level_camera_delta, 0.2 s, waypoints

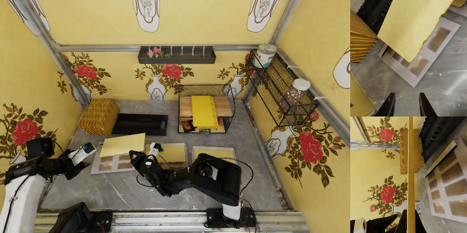R -206 658 322, -71 17 68, 15 99 -8, 4. L -396 638 276, 20 84 51, 62 29 -73, 31. Camera 799, 0 77 64, 100 1 0

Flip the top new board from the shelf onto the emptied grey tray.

R470531504482506504496 L487506491484493494501
